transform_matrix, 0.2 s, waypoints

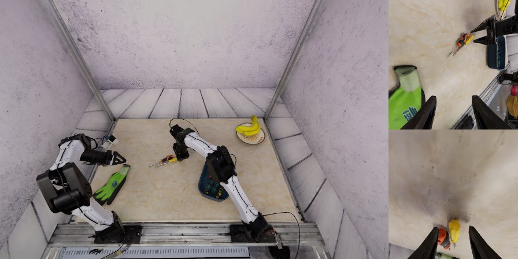R 404 54 26, 7 26 -96, -91 -37 -16, 43. L 299 334 158, 22 -64 -74, -25 -77 59, 51. Camera -131 -44 889, 66 0 -75, 0 -100 -1
right matrix: 0.402 -0.913 0.065 0.404 -0.890 -0.374 0.261 0.054 -0.214 -0.163 -0.963 0.026; gripper: 0.043
left matrix: 0.942 -0.254 0.221 0.299 -0.057 -0.768 -0.638 0.334 0.332 0.588 -0.737 0.158; gripper: 0.051

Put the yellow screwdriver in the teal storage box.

right matrix: 0.419 -0.905 0.068 0.403 -0.885 -0.391 0.254 0.057 -0.203 -0.167 -0.965 0.016
left matrix: 0.942 -0.255 0.216 0.299 -0.060 -0.764 -0.643 0.333 0.329 0.593 -0.735 0.158; gripper: 0.052
